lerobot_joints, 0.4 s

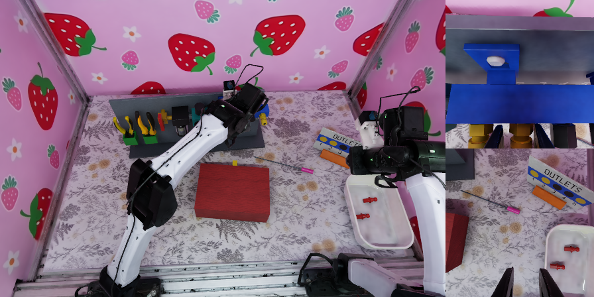R joints -6 65 78 -74 -3 -6, 254 -327 263, 50 0 -87, 0 -100 0, 27. L joints -43 129 129 -57 -28 -38, 459 -14 193, 65 4 -76, 6 -100 0, 27. Camera -90 42 874, 55 -4 -84, -5 -100 1
{"right_j1.pos": -6.2, "right_j2.pos": 65.1, "right_j3.pos": 77.7, "right_j4.pos": -74.5, "right_j5.pos": -2.7, "right_j6.pos": -6.4, "right_grip.pos": 29, "left_j1.pos": -43.2, "left_j2.pos": 129.5, "left_j3.pos": 128.8, "left_j4.pos": -57.1, "left_j5.pos": -28.1, "left_j6.pos": -38.1, "left_grip.pos": 29}

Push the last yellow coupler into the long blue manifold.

{"right_j1.pos": -6.2, "right_j2.pos": 65.1, "right_j3.pos": 77.7, "right_j4.pos": -74.4, "right_j5.pos": -2.7, "right_j6.pos": -6.4, "right_grip.pos": 29, "left_j1.pos": -43.6, "left_j2.pos": 128.8, "left_j3.pos": 128.0, "left_j4.pos": -57.6, "left_j5.pos": -28.3, "left_j6.pos": -38.2, "left_grip.pos": 29}
